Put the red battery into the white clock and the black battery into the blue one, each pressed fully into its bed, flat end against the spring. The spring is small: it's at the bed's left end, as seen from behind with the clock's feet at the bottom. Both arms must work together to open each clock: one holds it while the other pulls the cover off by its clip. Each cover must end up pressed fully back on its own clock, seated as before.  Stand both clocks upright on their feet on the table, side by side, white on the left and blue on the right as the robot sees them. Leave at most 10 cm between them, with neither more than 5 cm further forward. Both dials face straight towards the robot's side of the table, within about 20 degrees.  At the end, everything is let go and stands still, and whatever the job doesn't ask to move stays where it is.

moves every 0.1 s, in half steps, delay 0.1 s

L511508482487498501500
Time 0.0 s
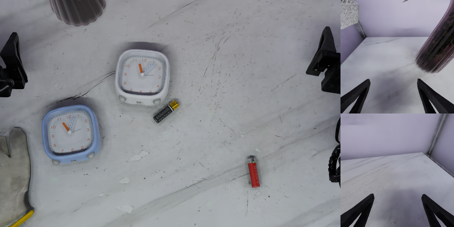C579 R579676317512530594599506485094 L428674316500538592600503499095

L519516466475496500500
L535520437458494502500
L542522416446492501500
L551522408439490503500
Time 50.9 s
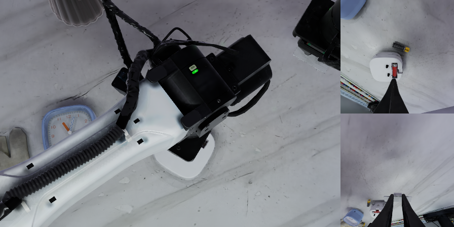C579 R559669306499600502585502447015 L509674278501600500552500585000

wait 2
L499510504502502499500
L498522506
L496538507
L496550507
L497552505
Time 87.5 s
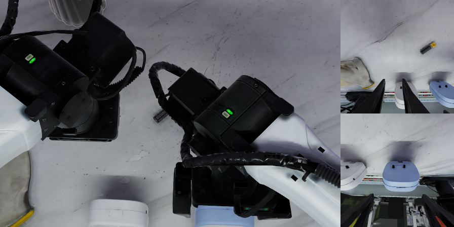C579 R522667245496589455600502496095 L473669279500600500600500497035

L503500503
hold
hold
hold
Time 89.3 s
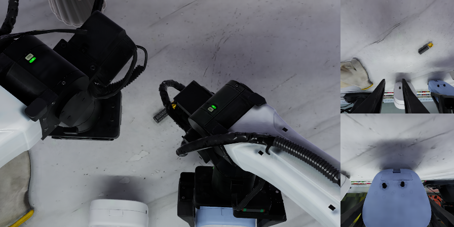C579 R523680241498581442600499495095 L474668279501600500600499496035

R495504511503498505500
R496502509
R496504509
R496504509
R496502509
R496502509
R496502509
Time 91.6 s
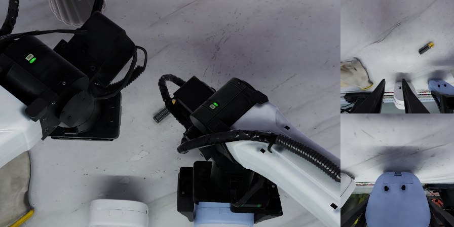C579 R522679245496586450600502495091 L474669279501600500600499496035

R504458532582508494490
R502476550594510495490
R497492567602514497490
R495504575606516498490
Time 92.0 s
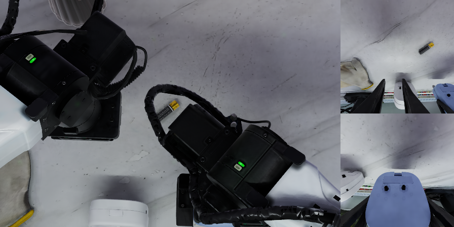C579 R522673247496599487600504497091 L474669279501600500600499496035

R494504579607516501490
R492494580611516504490
R489484584613516509490
R489488582614516507490
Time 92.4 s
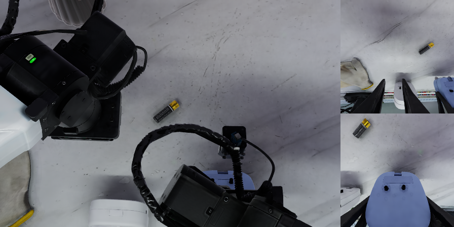C579 R523678252500595532600501498091 L474669279501600500600499496035

R490490580614516507490
R490486572610514508490 L504502499
R490482563605512511490 L506502500
R491480549590510513490 L530508495499498502500
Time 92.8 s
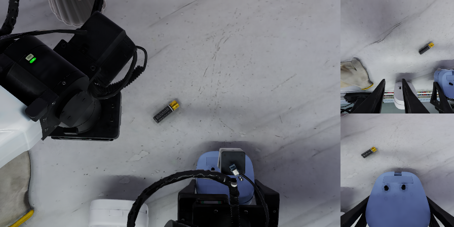C579 R524683258503572569600496499091 L474669279501600500600499496035

R490480537577510514490 L555512494500494500500
R489478526564508515490 L594518489500492500500
R491480518556506515490 L622516490502490499500
R496486514546506514490 L639514489502490499500
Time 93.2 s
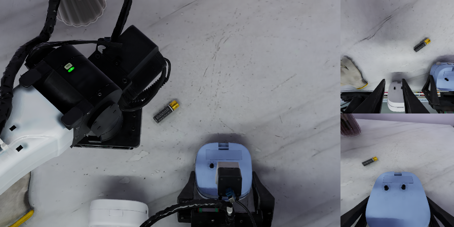C579 R524687261503552585600496498091 L485672275499600498600501494035

R499492512540506512490 L645516484502490499500
R499498510530506510490 L639518480499488502500
R502508507519504507490 L634518477499488504500
R503506503513504505490 L617516481499490504500
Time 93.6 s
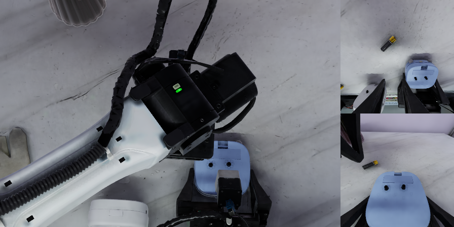C579 R523689263504541591600500496091 L511675272500600499600500494035

R504508499507502504490 L600514482499492504500
R507504498 L561504495499494502500
R507500496 L533496509501494498500
R507500496 L506494508
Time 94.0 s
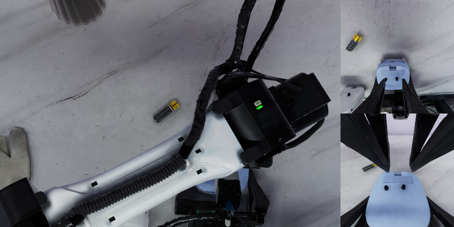C579 R523689263504539592600500495091 L525677270501600500600499494035

R507500496 L500496506
R507500496 L500498506
R507502496 L500498506
R507502496 L500500506
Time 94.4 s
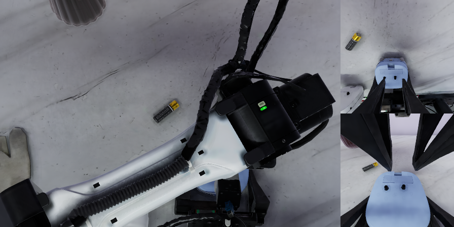C579 R523689263504539592600501495091 L526676271502600501600498495035

R505500495 L499504504
R505500495 L498506501
R503500497
hold
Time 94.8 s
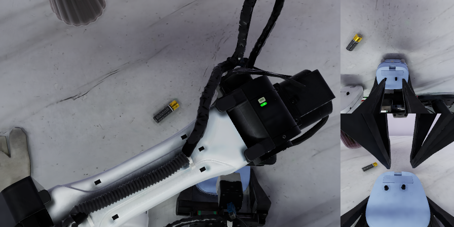C579 R524689263504538592600501495091 L525676271501600500600499496035

hold
hold
L499504504501502498500
L499510510503502497500
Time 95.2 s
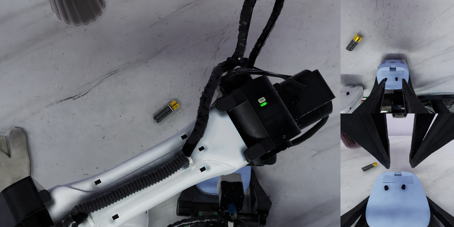C579 R524689263504538592600501495091 L525676271501600500600499496035

L497524512
L496532514
L500532508501504496500
L505530503501504496500
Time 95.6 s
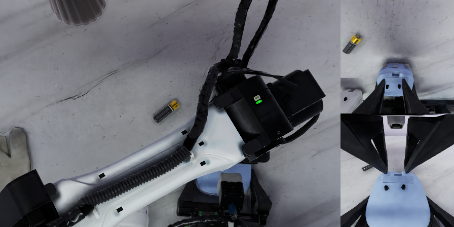C579 R524689263504538592600501495091 L523682272499600499600501497035

L506518500
L505512497501504498500
L505508497
L505504497
